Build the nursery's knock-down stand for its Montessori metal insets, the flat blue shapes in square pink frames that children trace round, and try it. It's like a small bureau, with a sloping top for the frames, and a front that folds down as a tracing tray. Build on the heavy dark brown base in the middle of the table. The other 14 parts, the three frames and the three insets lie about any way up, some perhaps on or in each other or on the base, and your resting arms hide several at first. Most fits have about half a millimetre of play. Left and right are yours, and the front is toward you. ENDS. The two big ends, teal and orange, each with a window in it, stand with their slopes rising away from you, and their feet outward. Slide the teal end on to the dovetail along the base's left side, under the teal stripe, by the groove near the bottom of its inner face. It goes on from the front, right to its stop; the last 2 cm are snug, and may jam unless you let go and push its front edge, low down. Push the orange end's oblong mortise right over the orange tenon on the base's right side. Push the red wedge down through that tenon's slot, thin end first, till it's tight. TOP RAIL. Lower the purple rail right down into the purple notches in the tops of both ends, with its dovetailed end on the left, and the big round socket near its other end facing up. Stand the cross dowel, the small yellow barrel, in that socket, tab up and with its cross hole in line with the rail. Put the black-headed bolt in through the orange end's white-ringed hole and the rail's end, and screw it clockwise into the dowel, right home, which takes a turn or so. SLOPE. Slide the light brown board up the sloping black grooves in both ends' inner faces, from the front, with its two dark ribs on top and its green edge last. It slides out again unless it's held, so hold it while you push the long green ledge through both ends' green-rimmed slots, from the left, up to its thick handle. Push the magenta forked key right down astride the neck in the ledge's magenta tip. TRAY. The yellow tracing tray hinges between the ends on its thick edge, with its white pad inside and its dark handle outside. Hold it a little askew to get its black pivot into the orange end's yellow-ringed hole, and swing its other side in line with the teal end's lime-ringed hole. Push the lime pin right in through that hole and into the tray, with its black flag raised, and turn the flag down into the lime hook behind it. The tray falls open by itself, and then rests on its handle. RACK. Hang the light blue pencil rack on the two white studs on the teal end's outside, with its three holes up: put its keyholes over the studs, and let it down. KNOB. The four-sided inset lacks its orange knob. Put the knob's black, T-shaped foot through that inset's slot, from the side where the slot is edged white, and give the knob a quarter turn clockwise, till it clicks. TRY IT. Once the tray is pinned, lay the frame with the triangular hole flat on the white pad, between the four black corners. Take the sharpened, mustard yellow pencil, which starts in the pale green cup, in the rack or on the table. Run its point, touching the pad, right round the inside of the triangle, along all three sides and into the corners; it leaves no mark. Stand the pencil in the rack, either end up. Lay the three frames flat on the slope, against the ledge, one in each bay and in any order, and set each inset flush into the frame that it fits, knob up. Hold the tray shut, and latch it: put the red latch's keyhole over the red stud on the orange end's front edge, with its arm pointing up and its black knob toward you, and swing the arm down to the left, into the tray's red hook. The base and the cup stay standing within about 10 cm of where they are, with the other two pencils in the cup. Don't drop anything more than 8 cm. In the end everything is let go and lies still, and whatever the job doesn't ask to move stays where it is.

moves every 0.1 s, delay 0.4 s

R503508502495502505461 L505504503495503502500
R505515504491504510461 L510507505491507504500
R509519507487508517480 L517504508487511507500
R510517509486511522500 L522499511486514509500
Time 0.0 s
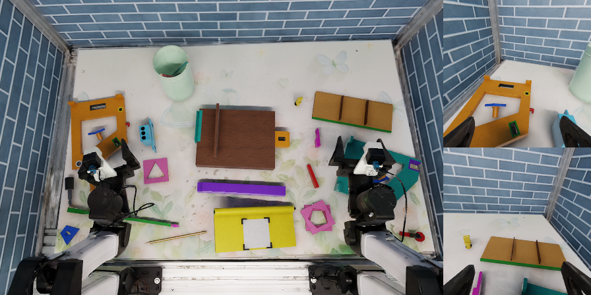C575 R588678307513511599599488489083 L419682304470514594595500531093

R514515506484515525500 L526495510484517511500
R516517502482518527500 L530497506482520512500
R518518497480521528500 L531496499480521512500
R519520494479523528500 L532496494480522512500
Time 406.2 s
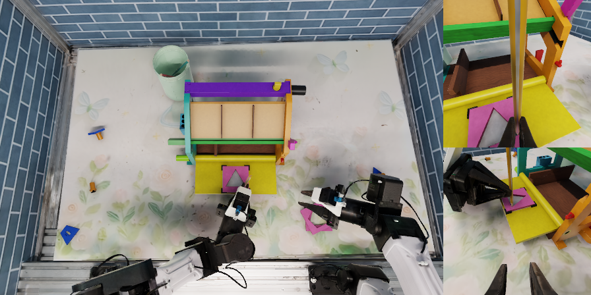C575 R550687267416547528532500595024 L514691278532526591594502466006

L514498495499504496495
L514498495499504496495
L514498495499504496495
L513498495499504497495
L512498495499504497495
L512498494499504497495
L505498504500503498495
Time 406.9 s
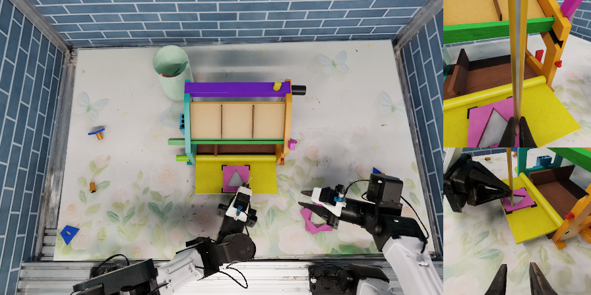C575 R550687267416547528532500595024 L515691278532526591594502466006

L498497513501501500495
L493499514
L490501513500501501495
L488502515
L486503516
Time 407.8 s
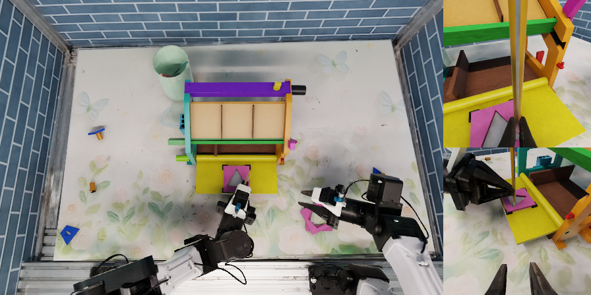C575 R550687267416547528532500595024 L514691281533525591594502465006

L486502516500500503495
L486502515500500503495
L487503515500500503495
L487503514500500503495
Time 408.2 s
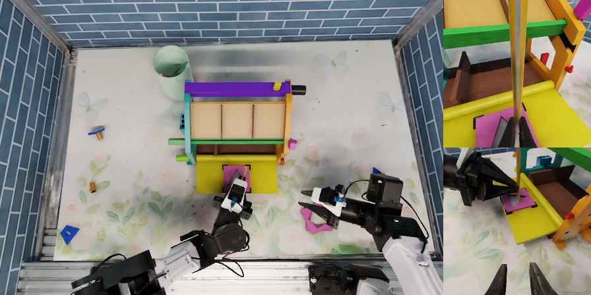C575 R550687267416547528532500595024 L512691284534525591594501465006

L486504514499499503495
L486504514499499503495
L486505511499498504495
L486505509500498504495
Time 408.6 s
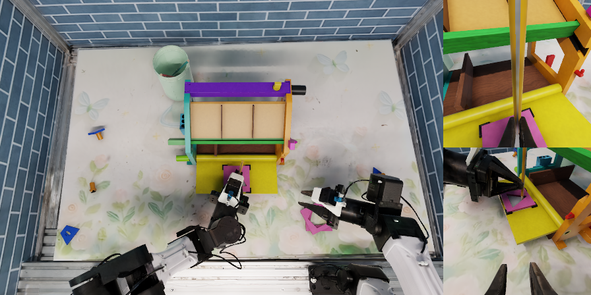C575 R550687267416547528532500595024 L510691287534525591593501464006

L487505507500498504495
L488505506500498504495
L488505505500498504495
L488505505499497504495
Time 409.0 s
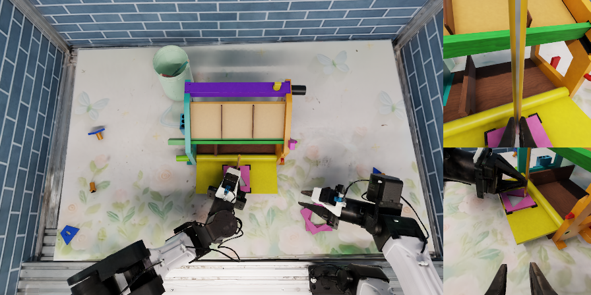C575 R550687267416547528532500595024 L509691290534525591593501464006

L488505505499497504495
L488505505500497504495
L488505505500497504495
L488505505500497504495
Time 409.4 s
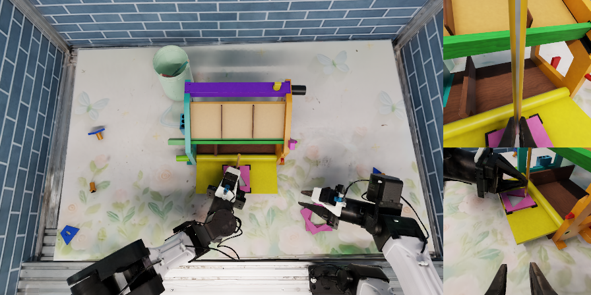C575 R550687267416547528532500595024 L508691290535525590593501464006

L488505505499497504495
L488505505499497504495
R500500500500500500540 L493503503500499502495
R500500500500500500540 L498502500500500501495
R501501500499501499540 L496504500499500502495
R501502499498501499529 L494507500499499504495
R504506496491504495519 L499496498499500504495
R507509493485506492505 L503485495499501503495
R513511489478511486500 L499471499498503505495
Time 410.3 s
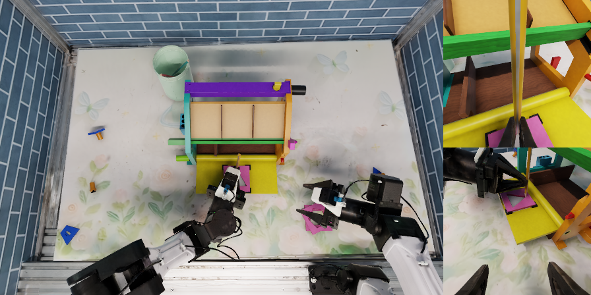C575 R550687267416547528532500595073 L508691290535525590593501464006

R519511487474515481500 L494458504499504506495
R523512482471520476500 L488438513502506505495
R527514478469524474500 L484426521504508504495
R530515477471528472500 L475423521505509505495
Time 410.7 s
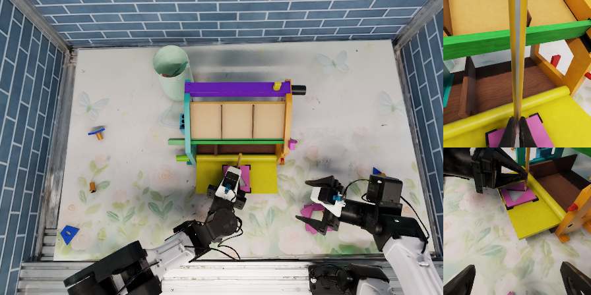C575 R552689266420554527537508593091 L509691289535530589592504462006

R533515478474531471500 L472424516506512507495
R533512480480532471500 L466427508506514508495
R534509483485533472500 L463429503507516509495
R530506487490529476500 L459435501508517509495
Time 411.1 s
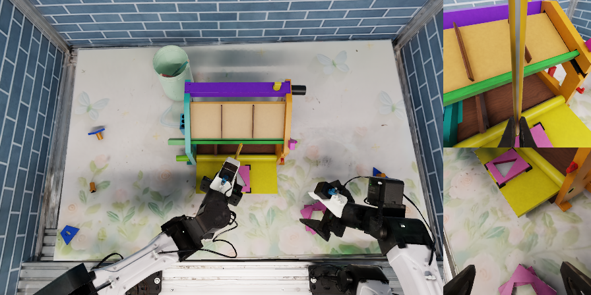C575 R558691260442578523558520579091 L503669295541531586589507455006

R526504491494526479500 L459441499508518508495
R521501496498520484500 L461455504507518507495
R517499499500516487500 L464465508506519506495
R515498501501513490500 L468476515506520503495
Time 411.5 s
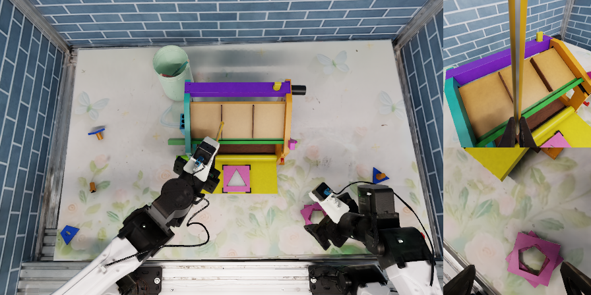C575 R563694255466592521577515562091 L491651298547530583584514447006

R512498501502510492500 L470482521506521501495
R509497502503508494500 L477495528507522497495
R507497502503506495500 L481503532508523493495
R506498502502504496500 L494513531509523490495
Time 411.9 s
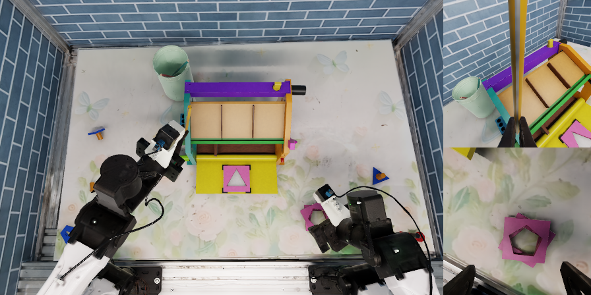C575 R567695253482596522587505549091 L473644305556534576576517437006

R506498503502503497500 L503515530511522489495
R505498503501503497500 L511515524513520489495
R504498503501502498500 L512517519513518490495
R503498502 L508513513513514492495
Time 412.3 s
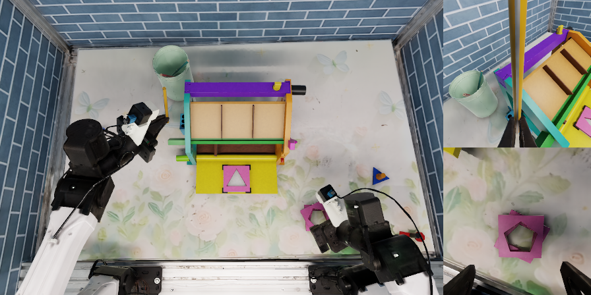C575 R567695253484596524589503546091 L465658316569537562565504424006

R502498502 L505512508511511493495
R501498502 L501505505511507495496
R500498502 L499501504511504497496
R500498502 L497497504511502498496
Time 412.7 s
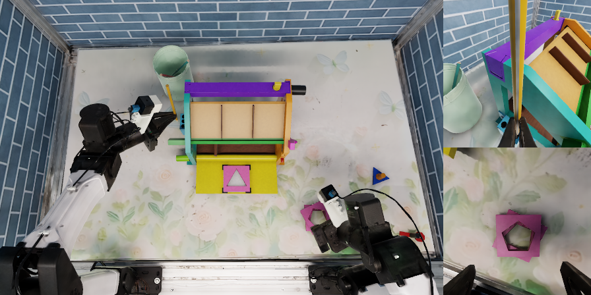C575 R568695253486596524590501544091 L469673322582530549552496415006

L496495504510500499496
L496495504509499500496
L496495504508499500496
L495492504508499500496
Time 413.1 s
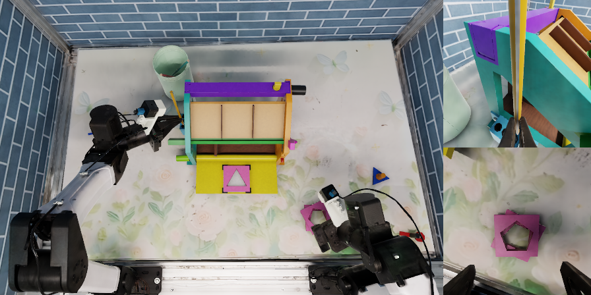C575 R568695253487596525590501544091 L470678322585527545548495412005

L495491504508499500496
L495489504508499500496
L496489504508499500496
L496489504508499500496
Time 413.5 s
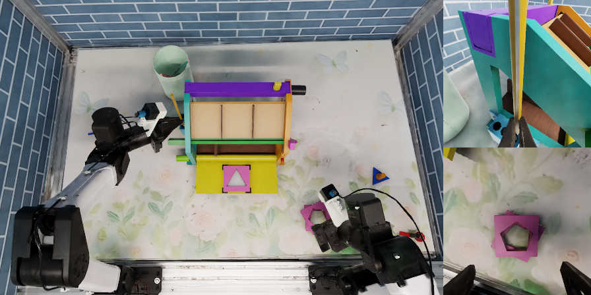C575 R568694253487596525590501544091 L470680322585526545548495412005

L495489504507499500496
L496490504506499500496
L497492503505500500496
L499494501504500500496
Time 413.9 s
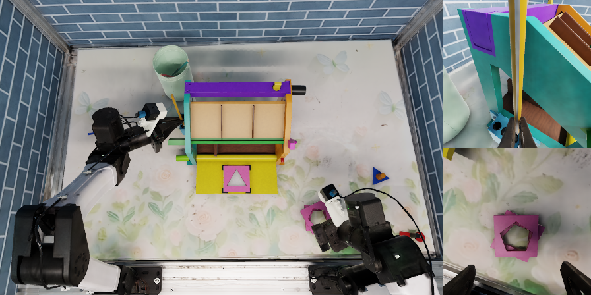C575 R569694253487596525590501544091 L470680322585526545548496412005

L500495500
L500497500
L500498500
L500498500
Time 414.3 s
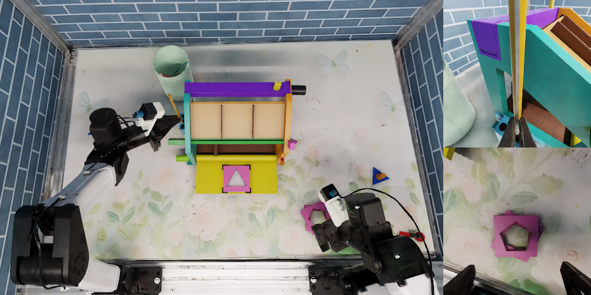C575 R569694253487596525590501544091 L468678323585523547548500413005

L500498500
L500498499
hold
hold
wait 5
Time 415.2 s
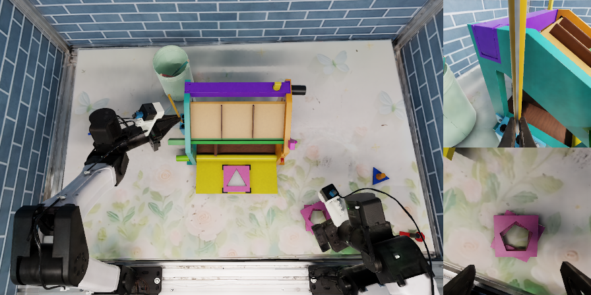C575 R569694253487596525590501544091 L468678323585523547548501413005

hold
L501506499498500500496
L501512497497500500496
L501512497
L501509499
L501506501
L501505502
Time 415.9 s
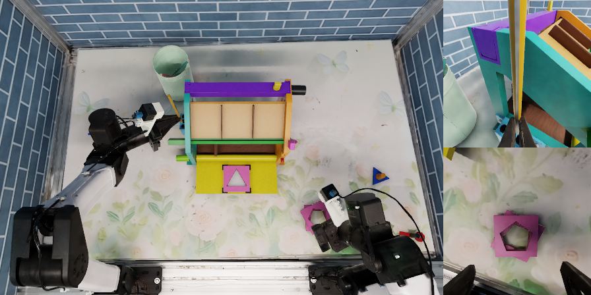C575 R569694253487596525590501544091 L468678322585523547548501413005

L501505502
L501505502
L501505502
L501505502
L501505501
L501503501
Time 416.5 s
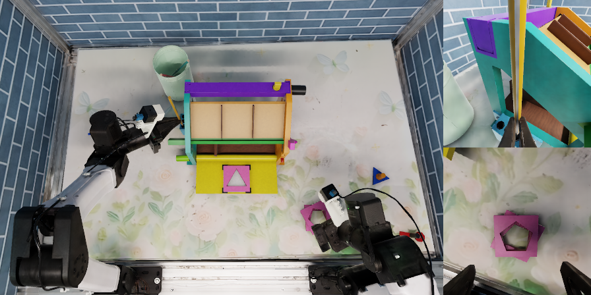C575 R569694253487596525590501544091 L468679321585524547548500413005

hold
hold
hold
L499501501
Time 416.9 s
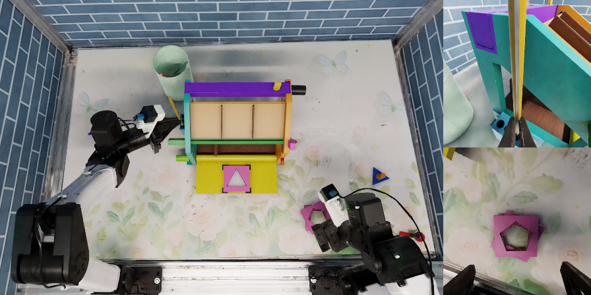C575 R569694253487596525590501544091 L468681322585524547548499413005

L499504502
L499506502
L500507501
L500506500
L500505500
L500508499
L500510498
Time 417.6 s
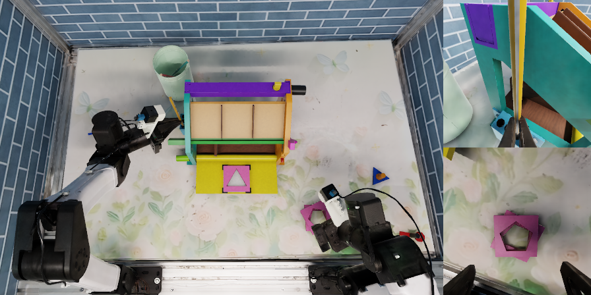C575 R569694253487596525590501544091 L468683322585524547548499413005

L500510498
L500511499
L499512499
L499513499
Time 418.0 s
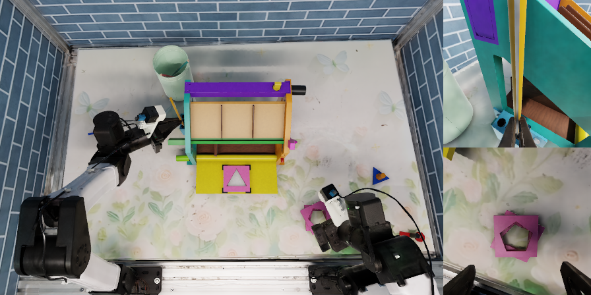C575 R569694253487596525590501544091 L469684322585523547548500412005

L500500500500500500496
L500500500
hold
hold
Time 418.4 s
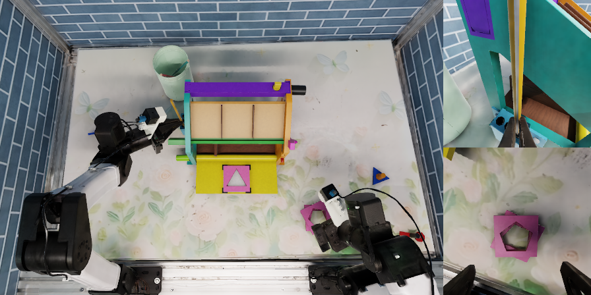C575 R569694253487596525590501544091 L469685322586522546547501412005

L500502500
L500504500
L500506499499499501496
L500508499
L500511499
L499513500
L499513500
L499513499
L500512499
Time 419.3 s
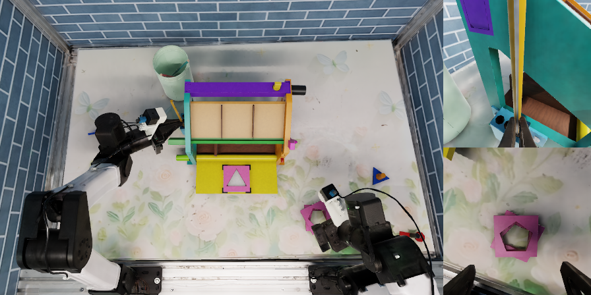C575 R569694253487596525590501544091 L469686322586522546547500412005

L500511499
L500508499
L500506499
L500504499
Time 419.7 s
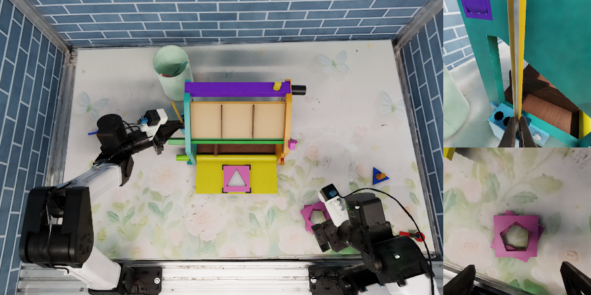C575 R569694253487596525590501544091 L469689322586523546547500412005

L500504499
L500504499
L500504499
L500504499
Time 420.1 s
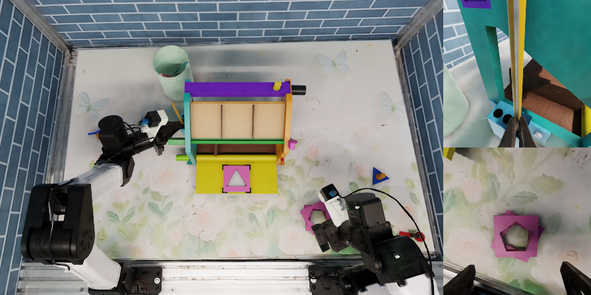C575 R569694253487596525590501544091 L469690322586523546547500412005

L500503499
L500502500
hold
hold
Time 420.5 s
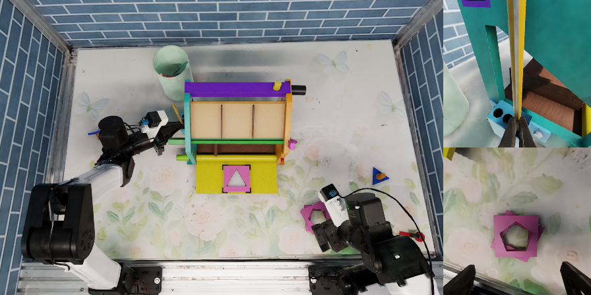C575 R569694253487596525590501544091 L469690322585523547548500412005

hold
hold
hold
L501500499499500500514
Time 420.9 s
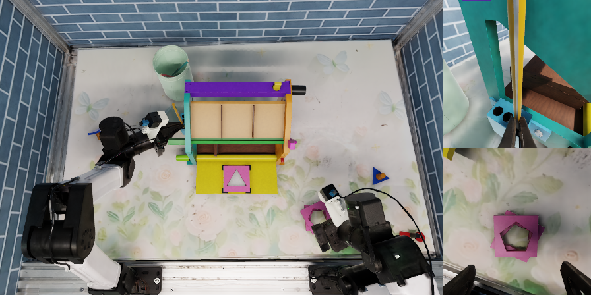C575 R569694253487596525590501544091 L468691322585523547548500413005

L501500499499500500514
L501500500499500500511
L500500500
hold
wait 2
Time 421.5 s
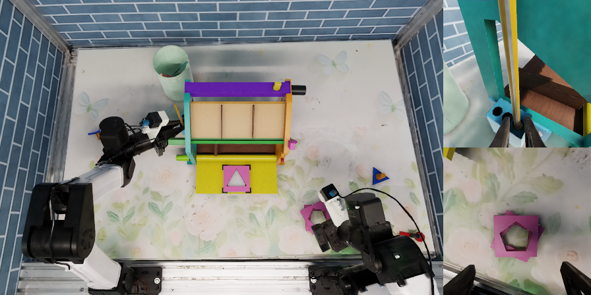C575 R569694253487596525590501544091 L469691322585523547548500412017

hold
hold
hold
hold
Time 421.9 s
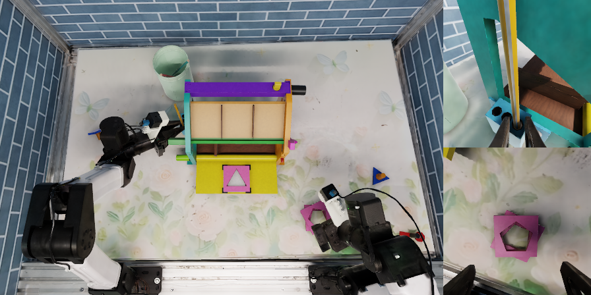C575 R569694253487596525590501544091 L469691322585524547548499412017

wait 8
R498507503501501500500
R497514506
R496521505
R497527503
R497527502
R497526504500502500500
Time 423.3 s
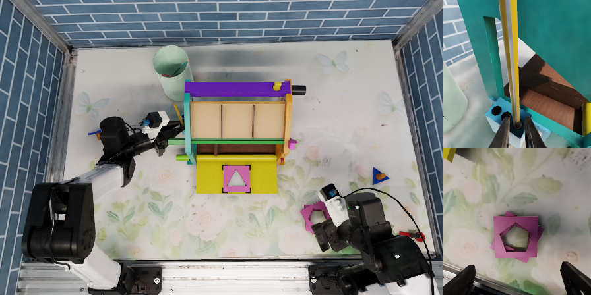C575 R568695255486595527590500544091 L469691322585524547548499412017

R497526504
R497526503
R498522502500501500500
R498518501
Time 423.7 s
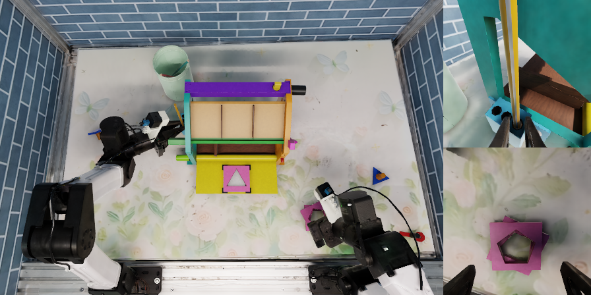C575 R568702255487596525590501544091 L469691322585524547548499412017

R499513500500500500500
R500511497
R500508496
R500507495
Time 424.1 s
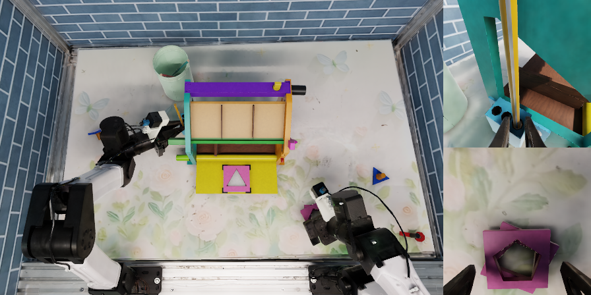C575 R567709256487596524590501543091 L469691322585524547548499412017

R501507494
R501507493
R501507493
R501505495
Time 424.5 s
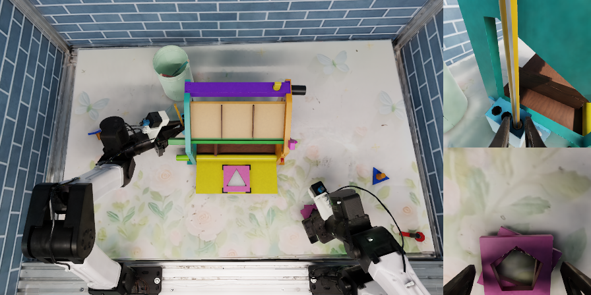C575 R567710257487596525590501543091 L469691322585524547548499412017

R500502498
R500501499
hold
hold
